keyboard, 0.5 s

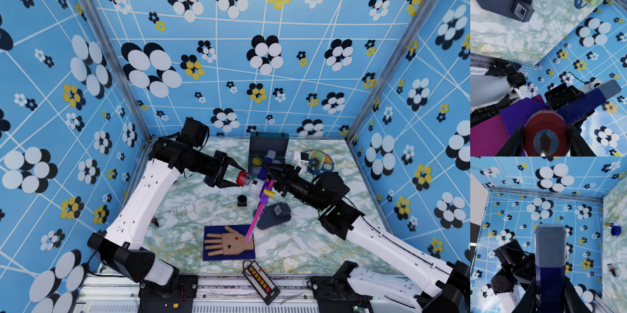R 99 525 387, -80 -6 59, 0 99 11, 25. L 10 530 359, 84 54 -1, 37 -56 74, 46. Camera 883, 0 77 64, 100 0 0

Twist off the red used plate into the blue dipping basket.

R> s1 x25 L> x46
